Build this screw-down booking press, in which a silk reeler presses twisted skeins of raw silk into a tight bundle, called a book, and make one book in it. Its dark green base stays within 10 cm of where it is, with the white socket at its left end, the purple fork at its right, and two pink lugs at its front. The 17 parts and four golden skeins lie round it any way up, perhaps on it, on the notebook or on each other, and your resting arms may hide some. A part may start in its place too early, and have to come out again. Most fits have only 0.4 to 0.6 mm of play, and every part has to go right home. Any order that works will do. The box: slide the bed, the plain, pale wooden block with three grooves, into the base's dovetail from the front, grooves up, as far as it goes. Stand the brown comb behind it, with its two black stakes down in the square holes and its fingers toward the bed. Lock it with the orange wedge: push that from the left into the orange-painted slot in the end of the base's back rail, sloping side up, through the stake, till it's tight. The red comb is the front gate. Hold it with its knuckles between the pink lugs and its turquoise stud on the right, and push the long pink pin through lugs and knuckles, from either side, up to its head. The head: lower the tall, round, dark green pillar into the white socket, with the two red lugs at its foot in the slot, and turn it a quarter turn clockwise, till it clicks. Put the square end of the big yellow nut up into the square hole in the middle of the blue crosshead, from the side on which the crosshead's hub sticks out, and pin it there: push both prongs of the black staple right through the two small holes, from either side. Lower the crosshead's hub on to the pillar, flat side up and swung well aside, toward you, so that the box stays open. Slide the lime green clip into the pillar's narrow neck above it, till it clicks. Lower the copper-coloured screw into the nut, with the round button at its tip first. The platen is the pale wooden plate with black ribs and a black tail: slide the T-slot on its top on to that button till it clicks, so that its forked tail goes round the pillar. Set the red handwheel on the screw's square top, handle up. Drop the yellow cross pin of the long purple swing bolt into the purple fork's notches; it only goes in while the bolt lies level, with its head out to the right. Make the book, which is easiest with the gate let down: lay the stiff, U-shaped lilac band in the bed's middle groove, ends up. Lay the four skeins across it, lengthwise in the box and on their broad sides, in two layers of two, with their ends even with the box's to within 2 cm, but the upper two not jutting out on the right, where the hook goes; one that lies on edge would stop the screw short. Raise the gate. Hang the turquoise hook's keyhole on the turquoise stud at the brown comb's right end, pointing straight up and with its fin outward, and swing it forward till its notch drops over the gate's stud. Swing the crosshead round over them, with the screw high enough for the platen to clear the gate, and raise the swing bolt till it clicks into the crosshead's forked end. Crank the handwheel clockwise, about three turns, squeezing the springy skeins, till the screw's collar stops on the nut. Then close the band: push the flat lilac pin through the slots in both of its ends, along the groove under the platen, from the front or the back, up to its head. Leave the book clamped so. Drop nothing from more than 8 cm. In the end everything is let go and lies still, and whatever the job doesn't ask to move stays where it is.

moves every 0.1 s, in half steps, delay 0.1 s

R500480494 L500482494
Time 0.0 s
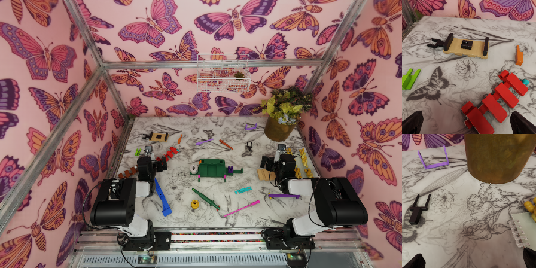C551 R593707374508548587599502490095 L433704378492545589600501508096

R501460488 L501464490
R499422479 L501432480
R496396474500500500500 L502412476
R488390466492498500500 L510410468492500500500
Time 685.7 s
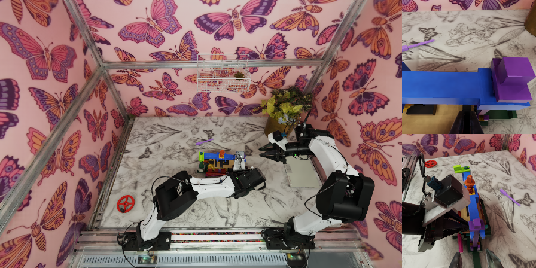C551 R565666355409540513514500599023 L540695358506552585600501493009

hold
hold
hold
hold
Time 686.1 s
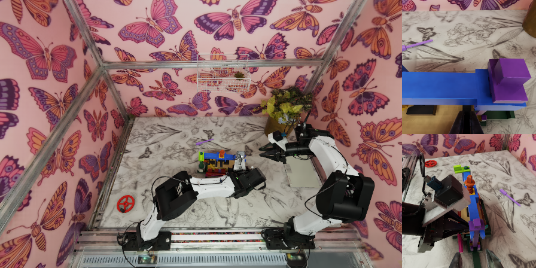C551 R565666355409540513514500599023 L540695358507552585600500492009

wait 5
L494496499
L492492500500500502492
L490486499
L490482499
L492482500
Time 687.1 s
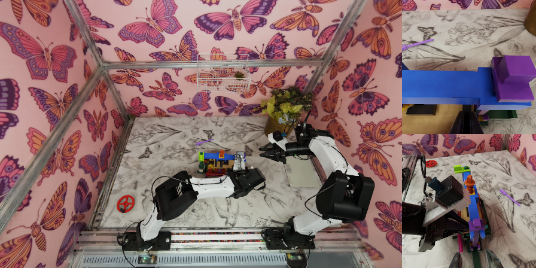C551 R565666355409540513514500599023 L540695358506553585600501492009

L492480498
L494480499
L494480499
L496478499
L496478499
L497478497
L499480498
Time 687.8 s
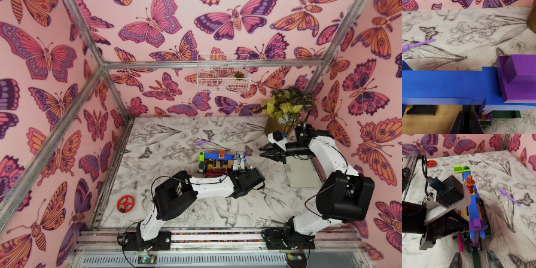C551 R565666355409540513514500599023 L539695359505553585600502492009

L500488498
hold
hold
hold
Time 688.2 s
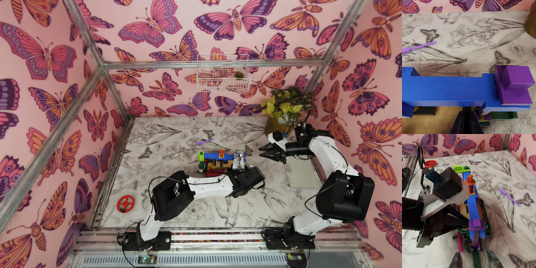C551 R565666355409540513514500599023 L539692358506553585600501492009

L496502501
L492502500
L485502500
L485496502502502499492
L484494506
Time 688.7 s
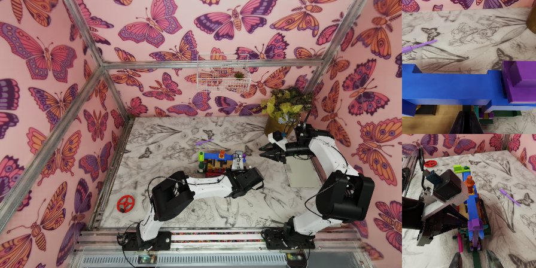C551 R565666355409540513514500599023 L537694358506553584600502491009

L480496507
L475498510
L471498509
L466500510503494505492
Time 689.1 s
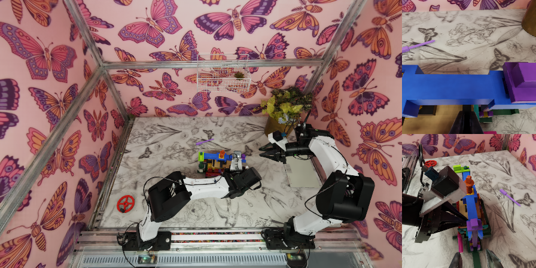C551 R565666355409540513514500599023 L537693358510553584599499489009

L465502509503494505492
L474504506501494504492
L483502504501496504492
L486502505501496504492
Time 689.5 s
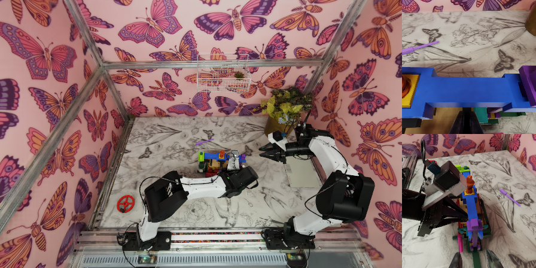C551 R565666355409540513514500599023 L534693358509553585599499490009

L486502505501496504492
L487502503501496504492
L486502505501496504492
L486502505501496504492
L487502503
L491502502
L494502500
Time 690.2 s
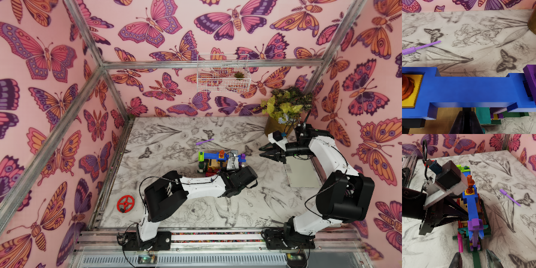C551 R565666355409540513514500599023 L533693359508553584600500490009

L494502500
L494502500
L494502500
L496500501
L496500501
hold
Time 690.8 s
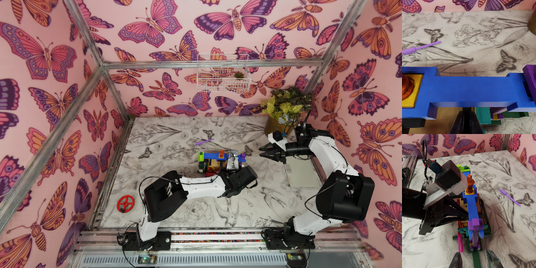C551 R565666355409540513514500599023 L533693359508553585600500491009

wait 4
L498500501502498500514
L498500500501498502513
L498502500502498500511
L507502498
L509502498
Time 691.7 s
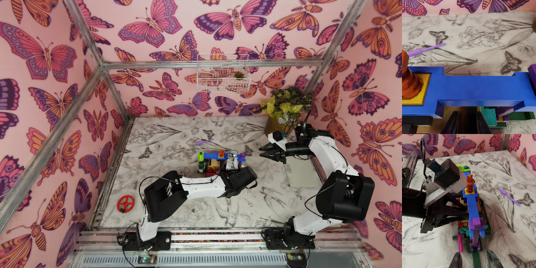C551 R565666355409540513514500599023 L531693359505551586600503493021

L509502498
R502510486501508502500 L505494481497504497500
R501520473503514505500 L506482462
R503532457504526509500 L501468438
R505532458509534513500 L501454424
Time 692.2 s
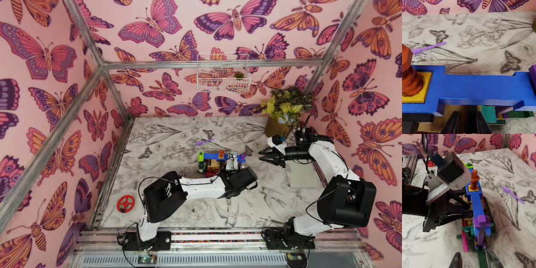C551 R564669350410540515517501599023 L531692357505552586600502493021

R509530465511536515500 L500450413
R510524478513536516500 L500452413495504497500
R510514492513530516500 L503458424495504495500
R509510496511526513500 L491454430491502494500
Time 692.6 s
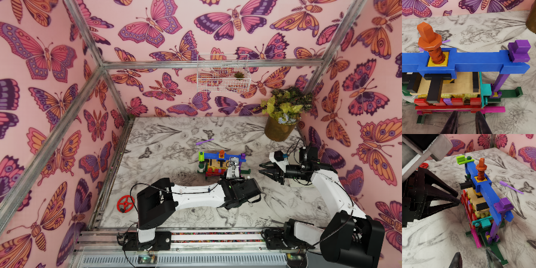C551 R563676339412535531533501594023 L529685344505551586599505491021

R511504499509522513500 L480450433487500493500
R509504498508520510500 L472450433485500494500
R507500504506514508500 L452462453480502497500
R506494510505508505500 L435480473475502500500
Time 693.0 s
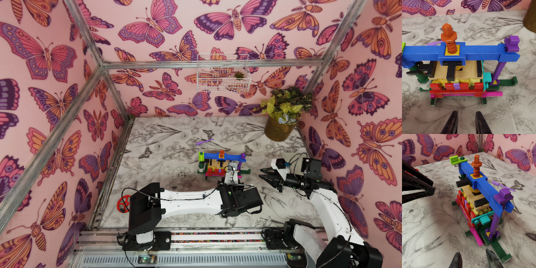C551 R564679335414530541543501590023 L525678335505553585600504491021

R507492514505506503500 L421496488468502502500
R507494512503504503500 L445512490470504503500
R506496510 L448522493466506504500
R506496510 L450530493464510505500
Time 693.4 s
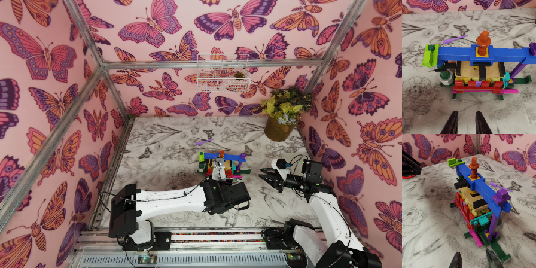C551 R564679336415529543546501589023 L512673335502558581600504495021

R504498507 L435530498461512508500
R503500505 L456520495466512504500
L461518492466514504500
L457524491464514503500
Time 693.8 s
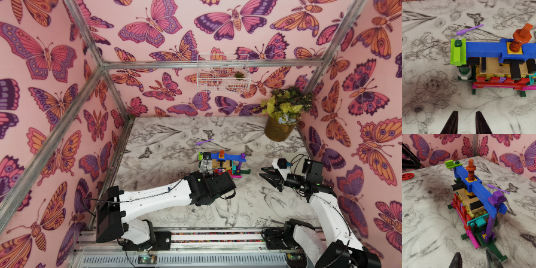C551 R564678337415528545546500589023 L500674338498567574600507496021

L441526495462514505500
L458520493468514502500
L463518491467516502500
L461522492465518501500
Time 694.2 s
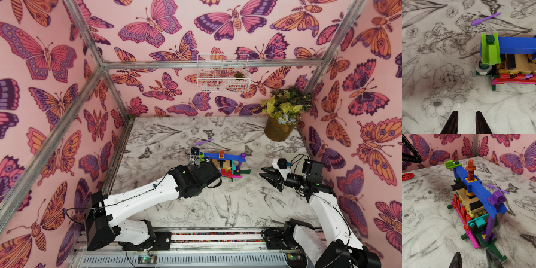C551 R564678337415527545546500589023 L488675340494575566599511497021

L445522496460516502500
L465518493467516500500
L470516490468520498500
L469518494468522498500
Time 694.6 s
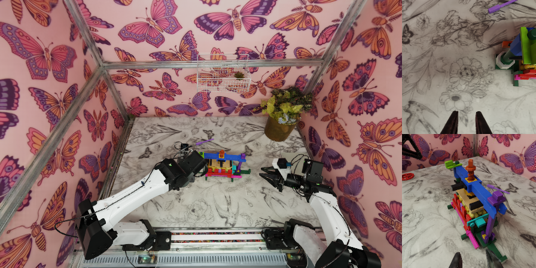C551 R564678337415527545546500589023 L476677342490582556599515497021

L451514500466518497500
L470512496470518494500
L474512495470520494500
L471508501471522493500
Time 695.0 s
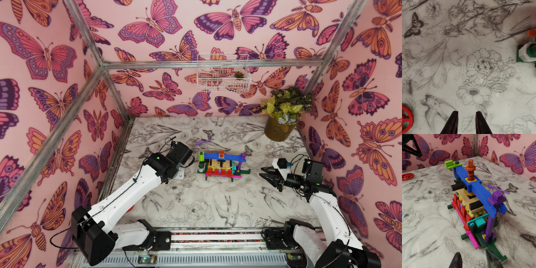C551 R564678337415527545546500589023 L463679344486588546598518495021

L457504507469518492500
L479498509476518490500
L483498510478522490500
L477502511476522490500
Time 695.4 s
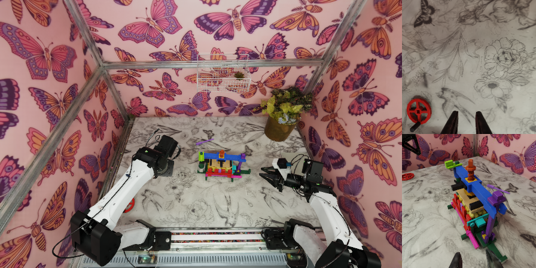C551 R564678337415527545546500589023 L452680344483592534598521493021

L457504516473518491500
L476502514480516489500
L481504503489518487500
L475506492496516484500
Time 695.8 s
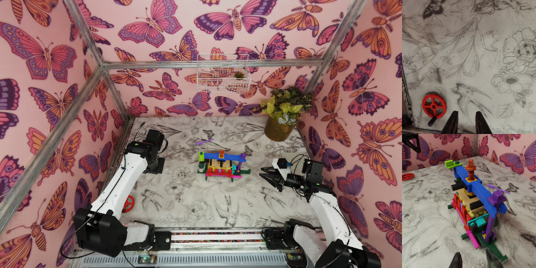C551 R564678337415527545546500589023 L441681346480595524597522491021

L458506485500514484500
L476504490502512484500
L486506484511514480500
L490512475520514478500
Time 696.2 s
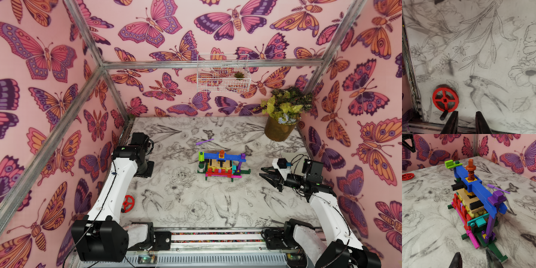C551 R564679337415527545546500589023 L430681341480596521597522491021

L477516461526510478500
L492502483526512480500
L496500491530516479500
L494504490535518478500
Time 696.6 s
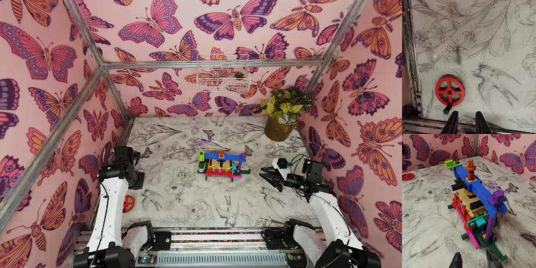C551 R564679337415527545546500589023 L422684331482595527598520497021

L490508481535514478500
L490500481540518481500
L492496490544522482500
L488498489544524482500
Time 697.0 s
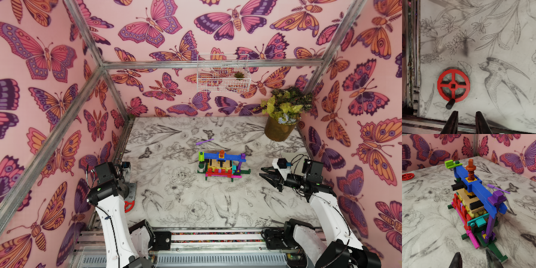C551 R564679337415527545546500589023 L416687321485592535599514505021

L489494493545526485500
L492490498546530489500
L494492499548532490500
L490496498550532492500
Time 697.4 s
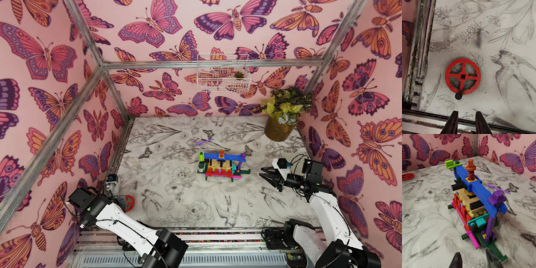C551 R564679337415527545546500589023 L409690311487588545599508513021

L485500496553530495500
L486516505552530499500
L485530511550526505500
L484526521545524511500
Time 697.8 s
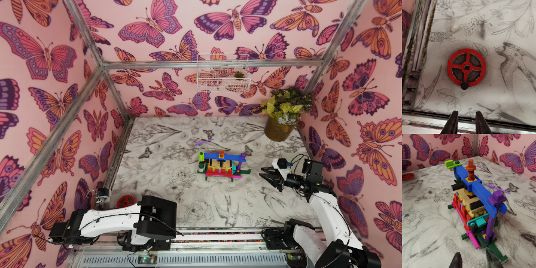C551 R564679337415527545546500589023 L405697304496583555599497512021

L479524532539518518500
L475520541531512523500
L476520545528508520500
L474516545527504515500
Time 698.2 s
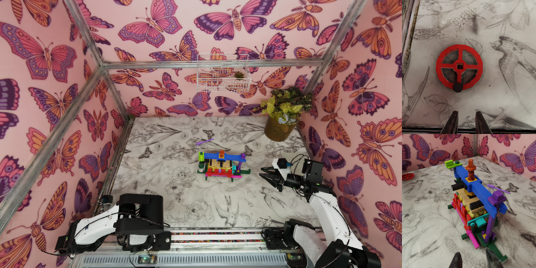C551 R564679337415527545546500589023 L406706304501579561600495504021

L473504541528500513500
L475496541526498511500
L476490544527498509500
L480488546525500506500
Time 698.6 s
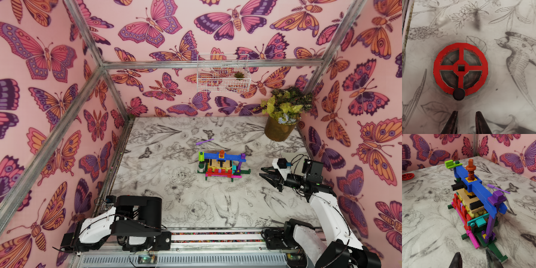C551 R564679337415527545546500589023 L405711306499579561600499502021

L482486545526498505500
L484486545526498505500
L487488544526498503500
L487484542526500503500
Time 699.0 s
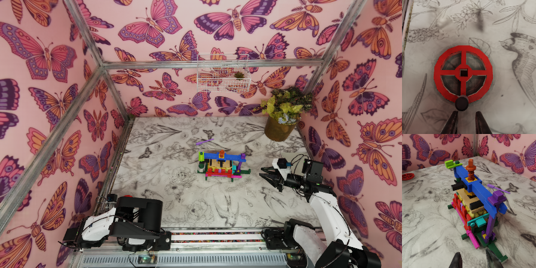C551 R564679337415527545546500589023 L404713308498579561600500502021

L488480538526500503500
L489476536526500503500
L493476533526500503500
L495474534527502501500
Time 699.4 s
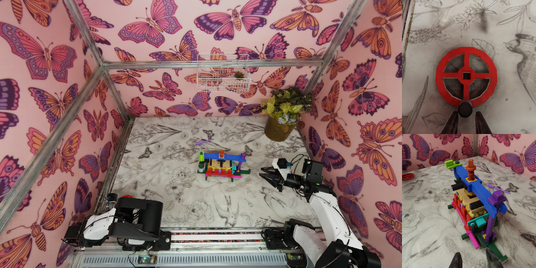C551 R564679337415527545546500589023 L403714309497579561600501503021

L495474534527502501500
L495472534526502503500
L496474530524502502500
L497478526520502501500
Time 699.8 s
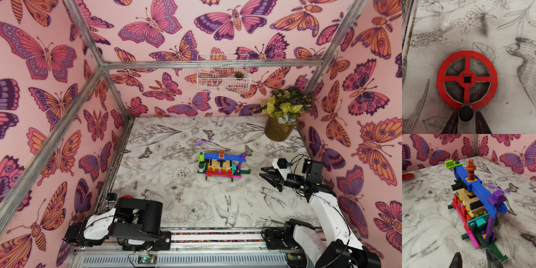C551 R564679337415527545546500589023 L403713310497577563600501503021

L499482520516502500500
L498486516515502500500
L498490510510500501500
L499492506
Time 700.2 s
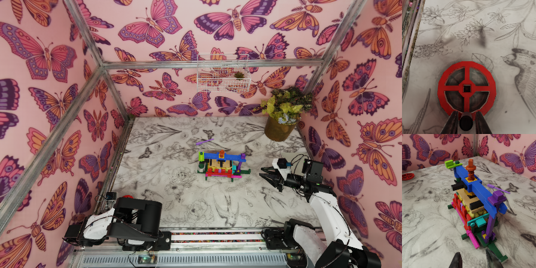C551 R564679337415527545546500589023 L403712313498573569600501503021

L498494501
hold
hold
hold
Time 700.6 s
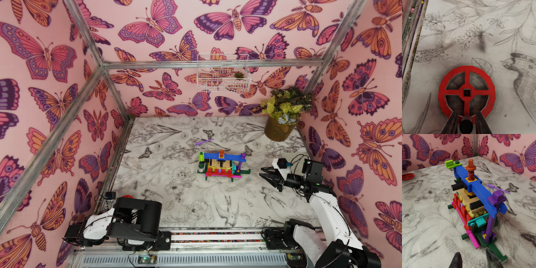C551 R564679337415527545546500589023 L403711313497571570600501503021

hold
hold
hold
hold
L500502498498500500540
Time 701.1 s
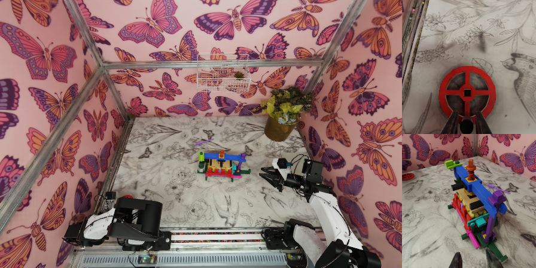C551 R564679337415527545546500589023 L403710313497571570600502503021

L500502498498500500540
L500502498498500500540
L500502498498500500535
L500502498498500500527
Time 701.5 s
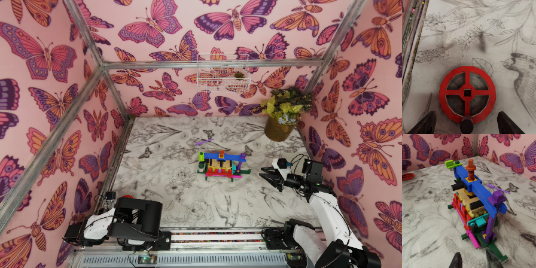C551 R564679337415527545546500589023 L403710313497571570600502503077

L500502498498500500510
hold
hold
hold
L499512506
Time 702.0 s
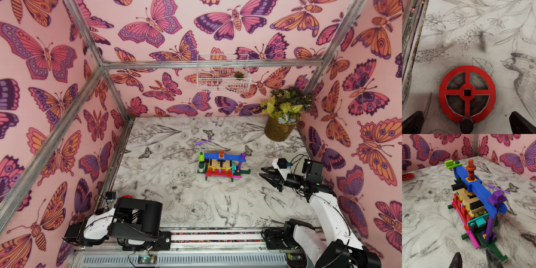C551 R564679337415527545546500589023 L403711313497571570600501503095

L497522514
L495532519
L498538524498498500500
L496528517
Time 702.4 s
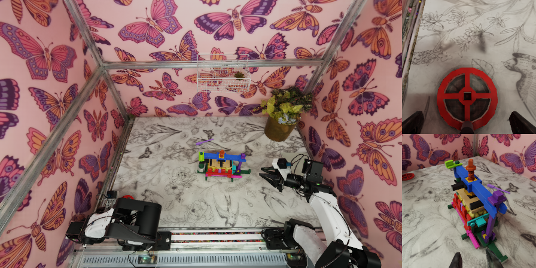C551 R564679337415527545546500589023 L403713315498572570600502501095

L492524516
L488522515
L494524517
L495520511
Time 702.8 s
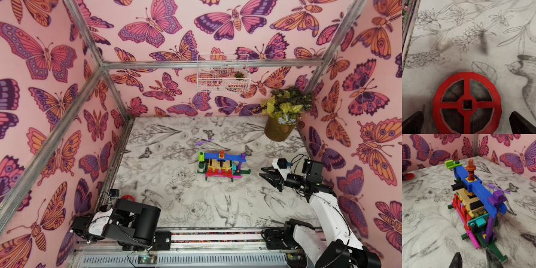C551 R564679337415527545546500589023 L403716318498572569600502501095

L493518511
L495518511
L498520514
L498522514
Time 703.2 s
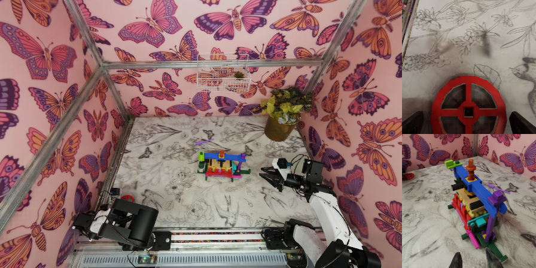C551 R564679337415527545546500589023 L403718320497572569600502502095

L498518510
L497512505
L497508503
L500508502
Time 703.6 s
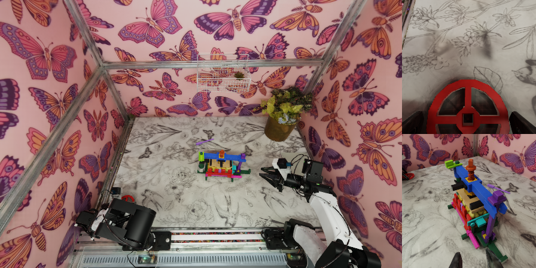C551 R564679337415527545546500589023 L403719321497572569600502502095

L500508502
L502508500
L502508500
L502504500
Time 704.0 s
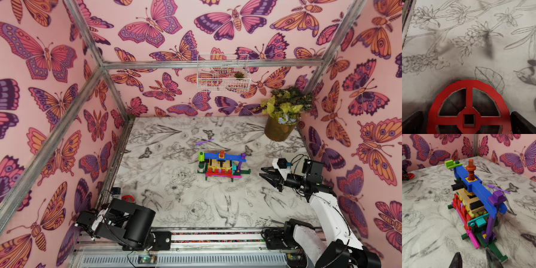C551 R564679337415527545546500589023 L402720321497572569600502503095

hold
hold
hold
hold
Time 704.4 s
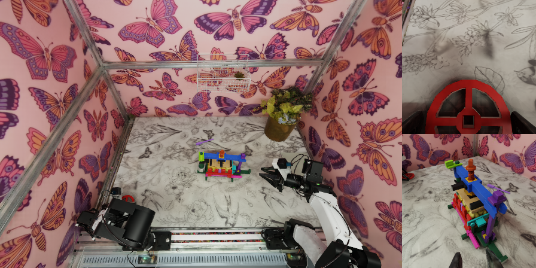C551 R564679337415527545546500589023 L402720321497572569600502503095

hold
L502500500500500498460
L502500500500500500460
L502500500500500500460
L500500500500500500460
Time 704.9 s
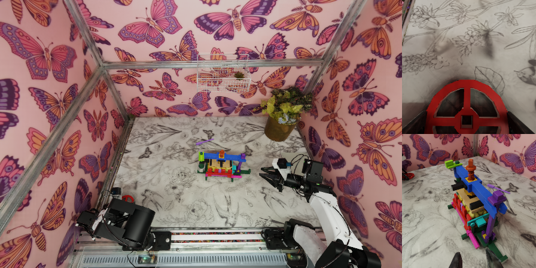C551 R564679337415527545546500589023 L402720321497572569600502503083

L500500500500500500460
R490492514501492502500 L500480500
R480484528503486505500 L500460500
R469466550506476508500 L501432502
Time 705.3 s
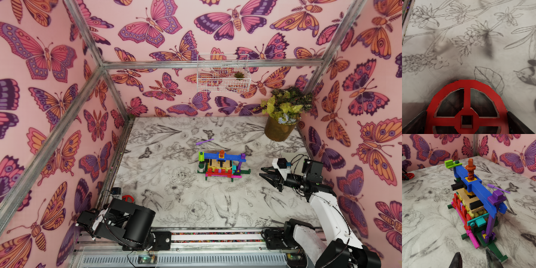C551 R564679337414528544546501589023 L403720321497572569600502503083

R458446566512468509500 L500412506500502500490
R465442557514472510500 L507426506
R464440551518472511500 L531440516498506491490
R464446544515472512500 L553450528499510489490
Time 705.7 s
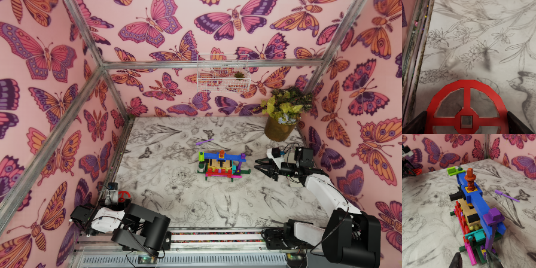C551 R560676347409525532534504594023 L402708322495572570600506502082

R461448548513470514500 L558446538498512493490
R464452542514472512500 L553440543499510496490
R469456531514476512500 L549440543499508496490
R471460524510478511500 L546442545499506496490
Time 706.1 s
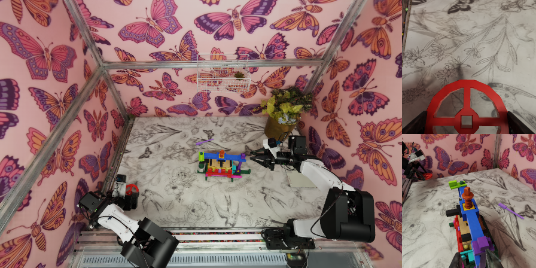C551 R555672355405520522523502597023 L413701329505572569599503490082

R479470511506482508500 L526456529
R485478502505488505500 L523454533500498500490
R491482494503492505500 L527450538500500500490
R492486492503492505500 L541438550501508502490
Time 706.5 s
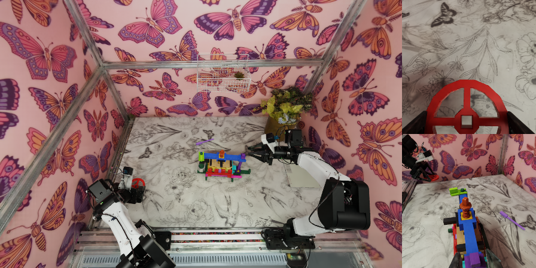C551 R553669358403518517517500599023 L421697334511573567599500483082

R491486494503494505500 L521446538
R493484496503494505500 L519448538505498503490
R494486499503496503500 L524448541503500503490
R496488501 L542436554505506505490
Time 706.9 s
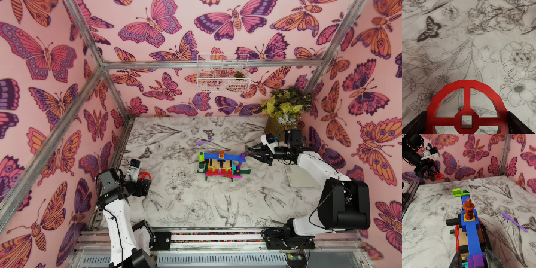C551 R552668358403517515515500599023 L429691339516574565597499476082

R498494500 L521442547507502506490
L524448543507498504490
L531450541507498504490
L551438550511504505490
